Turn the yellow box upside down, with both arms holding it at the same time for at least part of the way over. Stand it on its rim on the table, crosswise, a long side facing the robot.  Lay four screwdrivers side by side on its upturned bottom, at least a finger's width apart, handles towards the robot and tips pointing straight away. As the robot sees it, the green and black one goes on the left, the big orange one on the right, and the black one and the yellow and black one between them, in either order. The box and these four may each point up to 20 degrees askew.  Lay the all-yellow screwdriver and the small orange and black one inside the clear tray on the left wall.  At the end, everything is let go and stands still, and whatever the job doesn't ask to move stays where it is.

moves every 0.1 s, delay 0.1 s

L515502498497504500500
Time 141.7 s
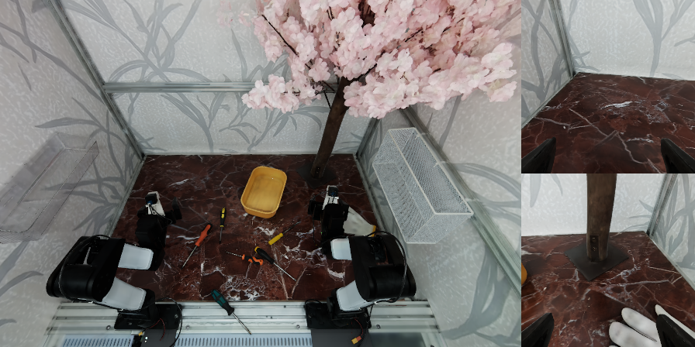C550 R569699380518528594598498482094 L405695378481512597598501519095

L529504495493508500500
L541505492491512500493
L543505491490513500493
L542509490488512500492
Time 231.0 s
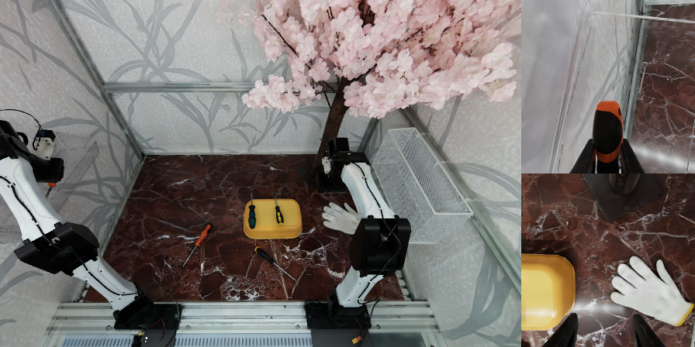C550 R565682378500594534600499501049 L343644364471583548596523517022

L501496498500500500514
L501496499500500500513
L500497499500500500512
L500503500
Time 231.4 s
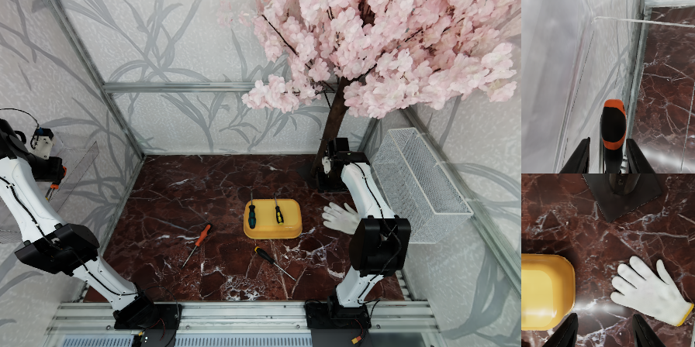C550 R565682378500594534600499501049 L343641364470582549595524518034

L500507500
L499506501
R492486499500496499500 L498487502505500504500
R485472497500491498500 L497468503512500510500
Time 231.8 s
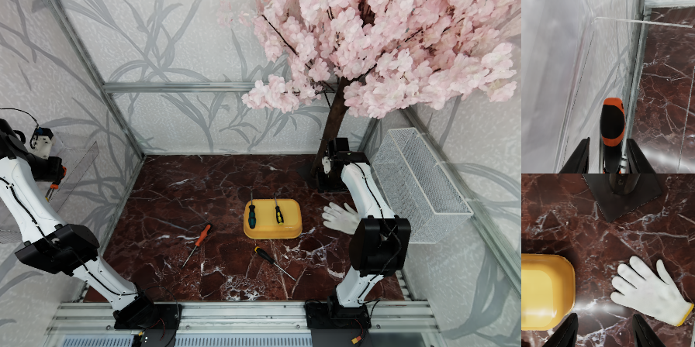C550 R565682378500594533600499502049 L343641363470582549595524518034

R475474496501485497500 L497453503517500514500
R470482495502481496500 L498441503520500517500
R473496491500482496500 L498444503519500516500
R471500490500480495500 L497462505514500511500
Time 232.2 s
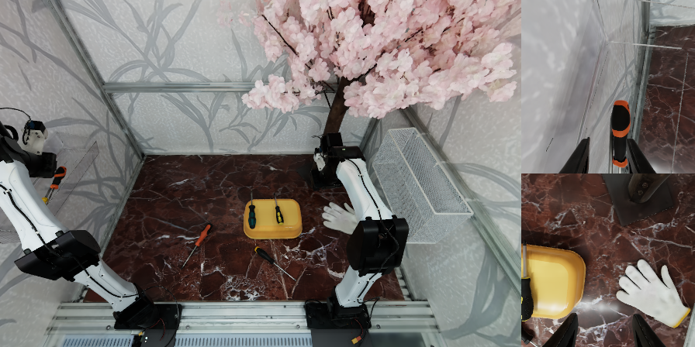C550 R557677378497594534599498515049 L343631363462572558593532521034

R468502490501477495500 L496479506509500507500
R463503490502474494500 L496490507505500504500
R461502491504472495500 L496494506504500502500
R461500494506472495500 L497493505504500502500
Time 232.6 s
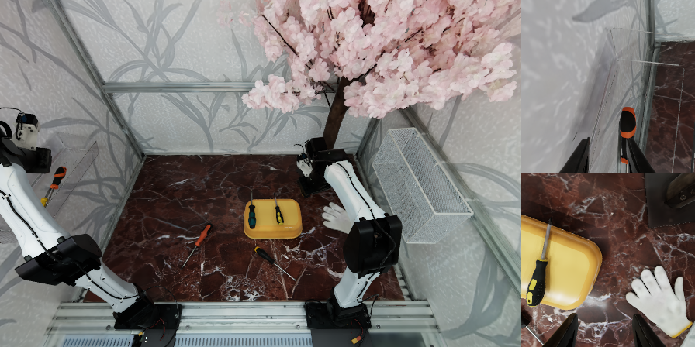C550 R547681374494596529593494537049 L343625363458565563591536523034

R461499495507472495500 L497493505504500502500
R460497496507472496500 L498494504503500502500
R460498496507472496500 L499496502
R461500496507473496500 L501497501
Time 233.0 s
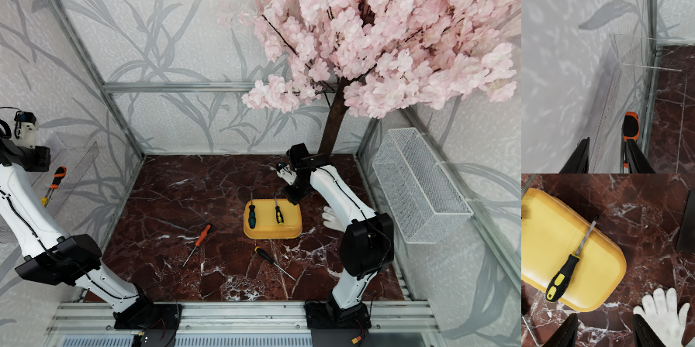C550 R533684371490596528575489565049 L342624365457563565590537525034

R461503496506473496500 L501498500
R460506496505472496500 L502498499
R459507497505472496500 L502498499
R458509497505472495500 L502498499
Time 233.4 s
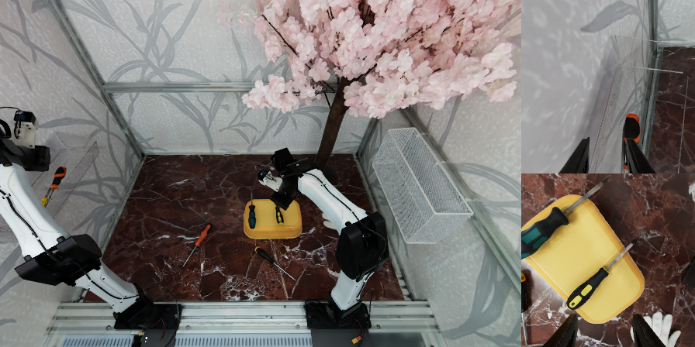C550 R522686369486595527557485581049 L341624365456563565590537525034

R458508497505472496500
R457507497506472496500
R457504499506472497500
R456502500507472498500
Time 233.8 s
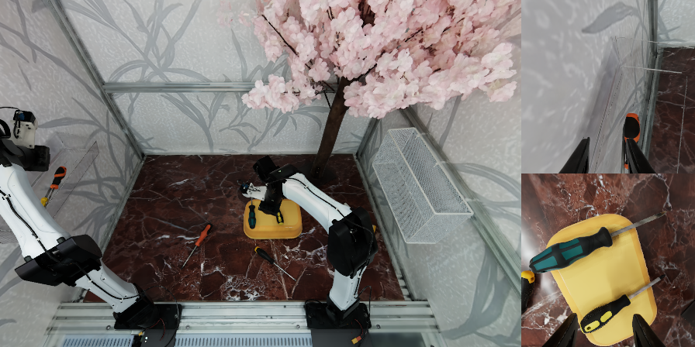C550 R510691366485596523531482593049 L342623365456562565590537525034

R455500501507471498500
R454501499507471498500
R454502498506471498500
R454503497506471499500
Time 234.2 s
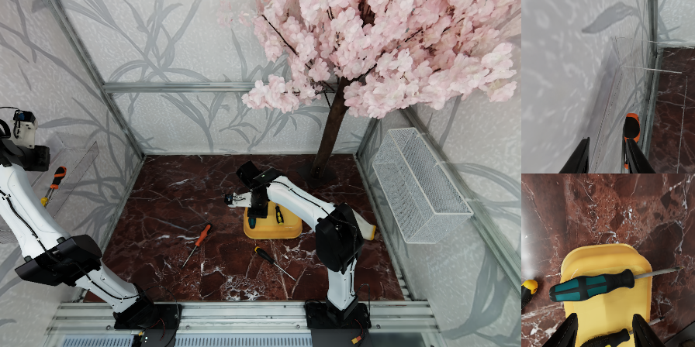C550 R497694365482596521503479598049 L342623365456562565590537525034

R455503497506471499500
R454502496506471499500
R453502495506471499500
R452503494506471499500
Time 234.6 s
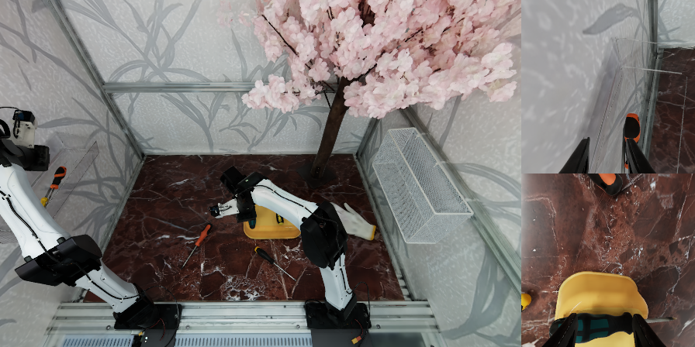C550 R482698364480596519472475593049 L342623365456562565589537525034

R454504493505471499500 L500502500
R454505493505471499500
R455505492504470499500
R456506490503470498500
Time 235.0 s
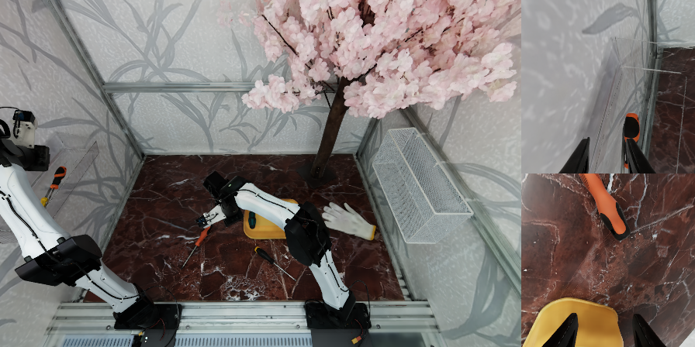C550 R470701363477596518450472582049 L342623365456562565590537525034

R459506489503471498500
R471504490502478498500
R476504489501480498500
R479502490500482498500
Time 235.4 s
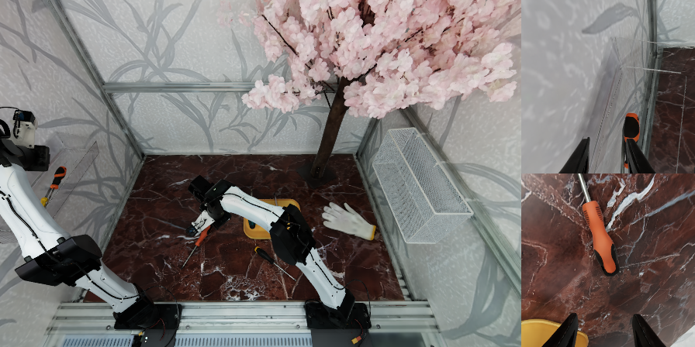C550 R457703361475596516431471566049 L342623365456562565590537525034

R478502491500483499500
R480503489500485499500
R487503489499489499500
R489502490499490499500
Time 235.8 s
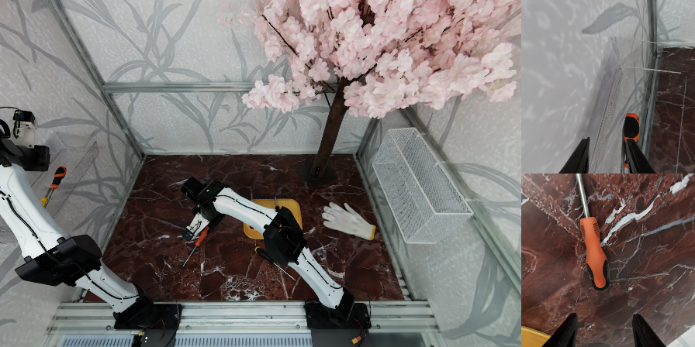C550 R450705360474596514421471554049 L342623365456562565590537525034

R490501492499491499500
R489501493499491500500
R489502491499491499500
R490503490499491499500
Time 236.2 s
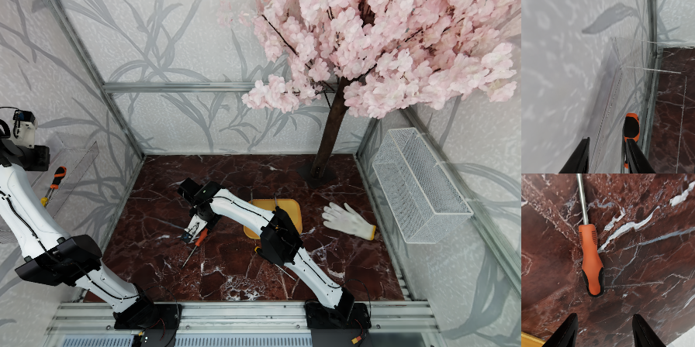C550 R448705360474596514418471549049 L342623365456562565590537525034

R489503490499491499500
R492502491498493500500
R495501493498495500500
R497500493498497500500
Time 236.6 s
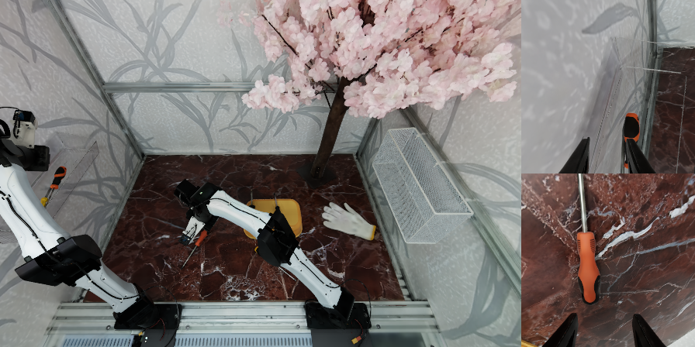C550 R446706359474596513415471544049 L342623365456562565590537525034

R498499494498498500500
R497499495
R497499495
R497500495
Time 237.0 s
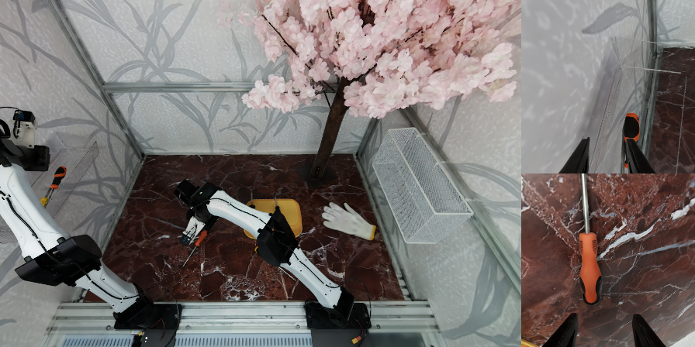C550 R445705359474596512415471544049 L342623365456562565590537525034

R498501495
R499501497
hold
hold
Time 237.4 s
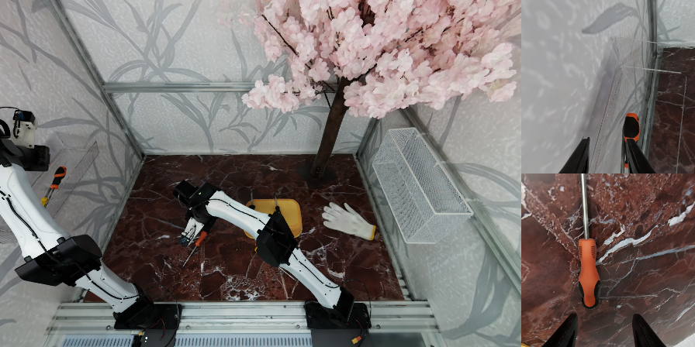C550 R445706358474596511414472543049 L342623365456562565590537525034

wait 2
R502513503499501499500
R504523504499502498500
R505529504498502497500
R504528505498502497500
R500521506
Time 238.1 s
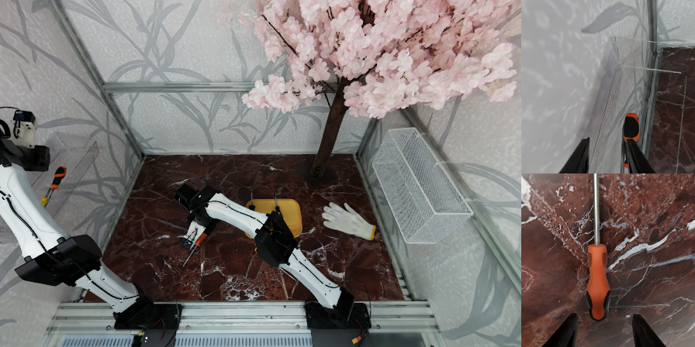C550 R446713357478597508413476543049 L342623365456562565590537525034

R500518506
R501516506500502499500
R501514506
R500510506
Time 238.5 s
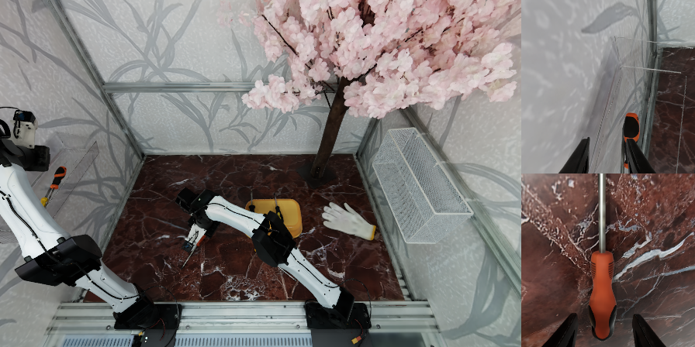C550 R446718357479598507413478544049 L342623365456562565590537525034

R500508506
R501508506
R502511506500502499500
R502510505
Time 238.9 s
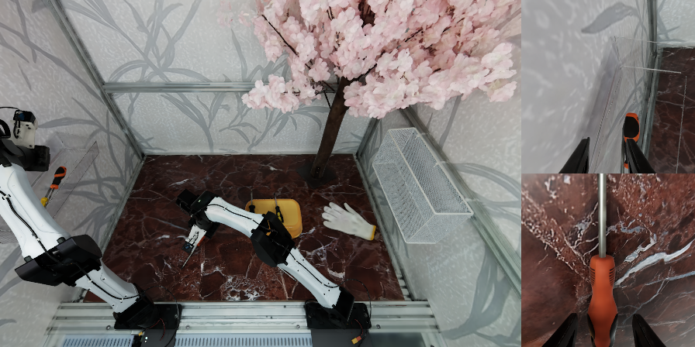C550 R446720357479598507413478544049 L342623365456562565590537525034

R501507505
R501503506
R501500506
R501499506
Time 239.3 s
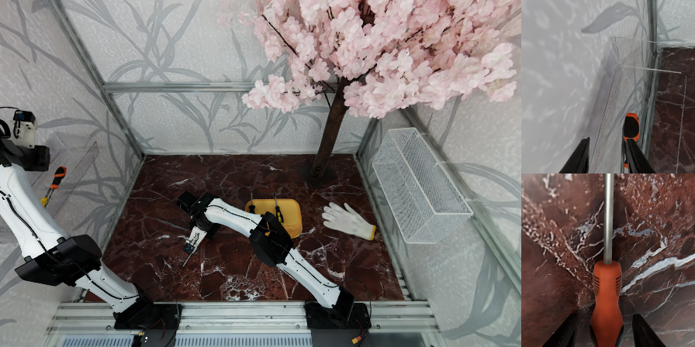C550 R446722357480598506413479544049 L342623365456562565590537525034

R501499506
R501499506
R501499506
R500499504
R500499503
R499500501
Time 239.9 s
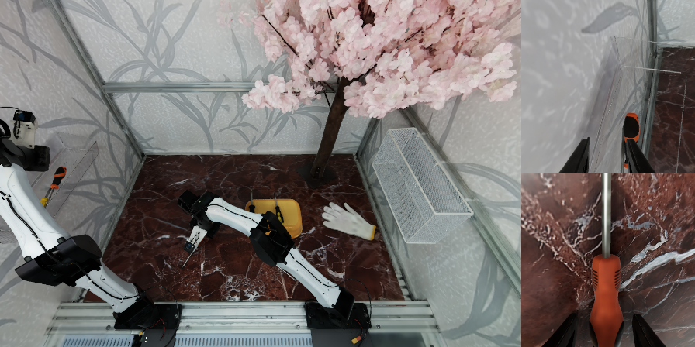C550 R446722358480598507413479545049 L342623365456562565590537525034

hold
hold
hold
hold
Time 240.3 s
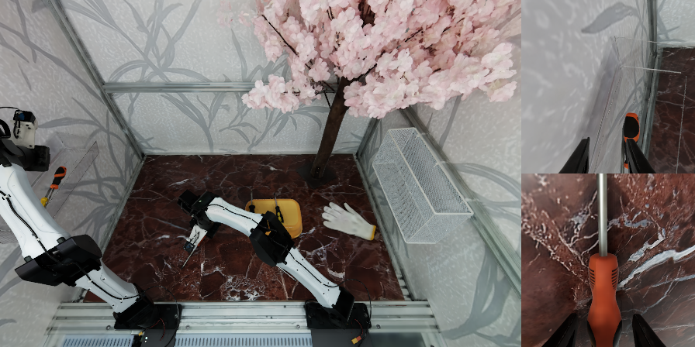C550 R446722358480598508414478545049 L342623365456562565590537525034

hold
R500500500500500500460
R500500500500500500460
R500500500500500500468
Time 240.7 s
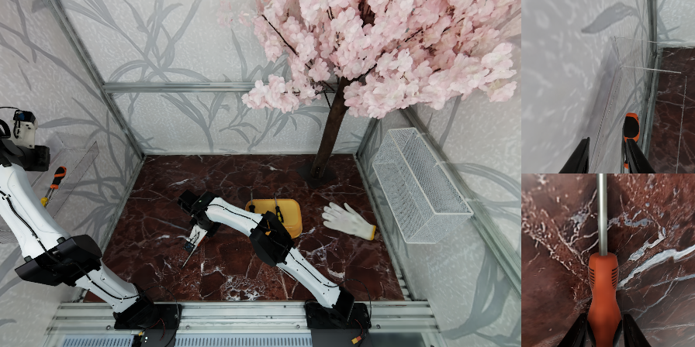C550 R446722358480598508414479545030 L342623365456562565590537525034

R500500499500500500471
R500500500500500500471
R500500500500500500471
R503485501500502501490 L510502501500503500500
R506471503500505502490 L520503502499506500500
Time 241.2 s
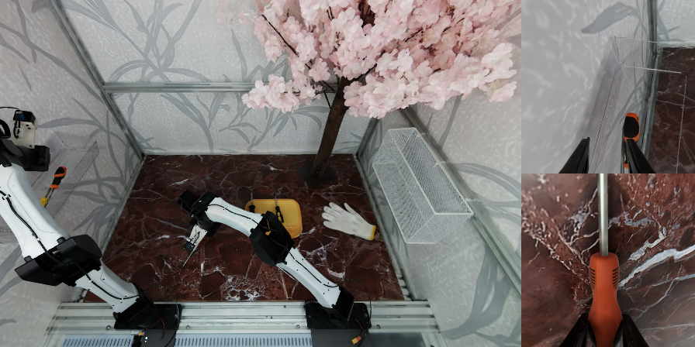C550 R446722358480598508414479546030 L342624365457563565590536525034

R508457504500507503490 L528501502500508500500
R516448508499514504490 L539491500503511502500
R524441512498521505490 L546487497504513504500
R531441513497525504490 L549488495504514504500
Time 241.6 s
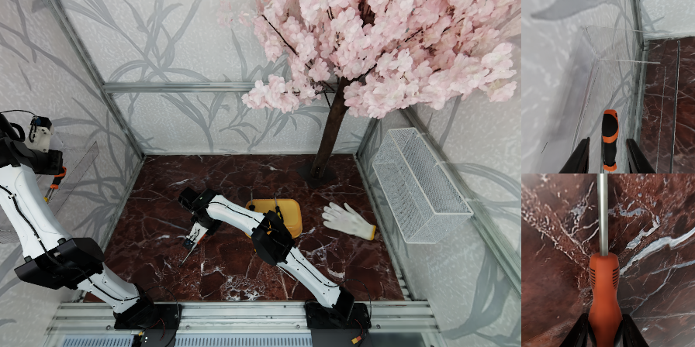C550 R449718360481598508418480553030 L349630366465568564593533516034

R534446512496528503490 L548490496504515504500
R535455508495528502490 L546494496504515503500
R535462505494528501490 L545497495503515503500
R535464503495528501490 L546498494503515503505
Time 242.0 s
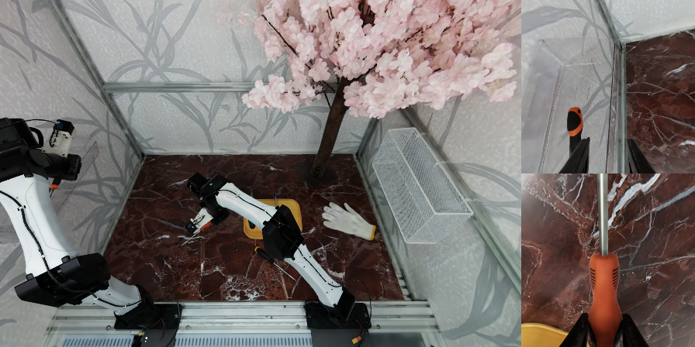C550 R460706365481598509438481576030 L366631364476568569594534500034

R536464503495528501490 L546497492504515503505
R536464504496529502490 L545498490504515503500
R536464504496529502490 L544499488504515503500
R536466503496529502490 L544500488503515503500
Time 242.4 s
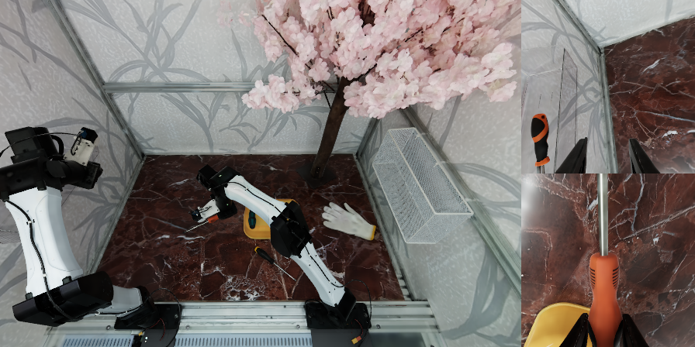C550 R470700367485598509461486591030 L381634361487568572593534485039

R536468502496529502490 L543501487503515502500
R536470501496528502490 L542503485503515502500
R536471500497528501490 L541505484503514502500
R536472500497528502490 L541505482503515502500
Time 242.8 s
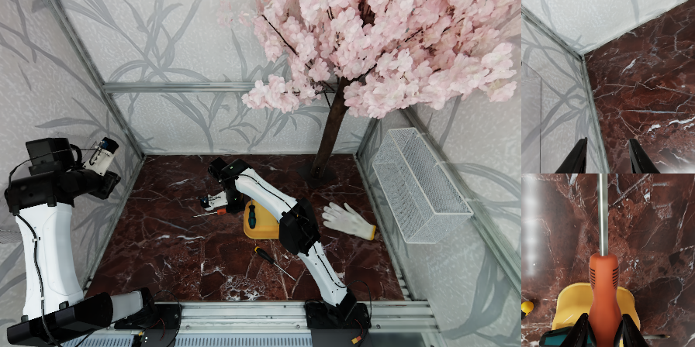C550 R479697369487599508485490598030 L393638358497569573590534472039

R535473499497529502490 L540505482503515502500
R536475498497529502490 L537506481503515502505
R535476498498529502490 L537508480503515502505
R535478497498529501490 L536510479503515501500
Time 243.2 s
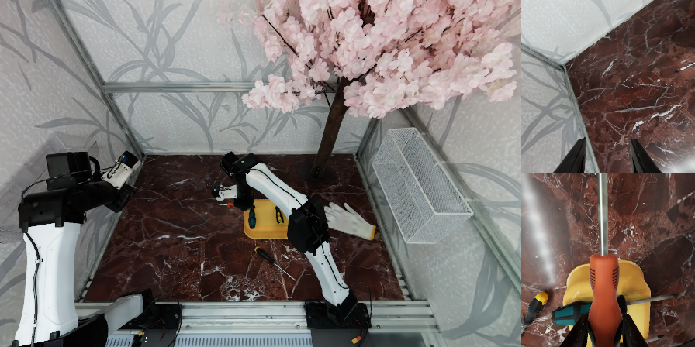C550 R490693369490599508514494599030 L406642352508569572584535457042

R534479497498528501490 L536510479503515501500
R534480497498528501490 L534511478503514501500
R535482496498529501490 L533511478503514501500
R535483495498529501490 L530513477503514502500
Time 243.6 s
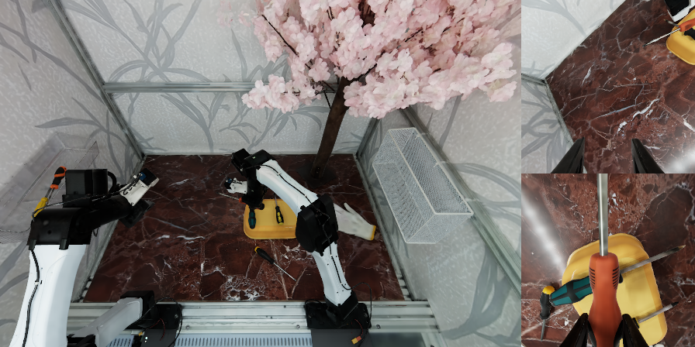C550 R501692369493600506544498590030 L420649343523570568572534440043

R534484495499529501490 L528513478503513502500
R533485494499528501490 L526515478503512501505
R533487494500528501490 L525516478502512501505
R532489494500528501490 L523517478502511501500
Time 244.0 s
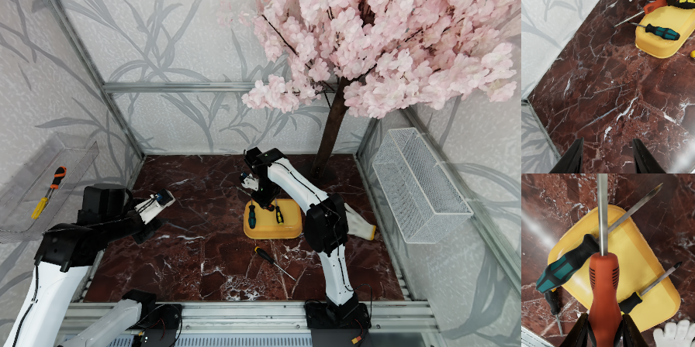C550 R511692368496600503568500573030 L431656335534571562559535427047

R532490495501529501490 L523517478503511500500
R530491497501529501490 L522518478503511500500
R529492497502529501490 L521518478503511500500
R529494496502528501490 L518514482503509499500
